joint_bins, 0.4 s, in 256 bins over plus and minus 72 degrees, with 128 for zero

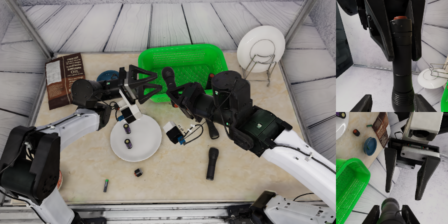R joints 37 70 64 -17 -11 -108, 301 -42 312, 62 70 -36, 5 42 91, 27. L joints -21 108 64 78 68 56, 348 6 314, -4 -98 19, -2 -19 -98, 47. Camera -24 -5 800, 49 -3 -87, -8 -100 -1

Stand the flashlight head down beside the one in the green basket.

122 148 155 114 135 183 0 129 87 98 68 111 119 173
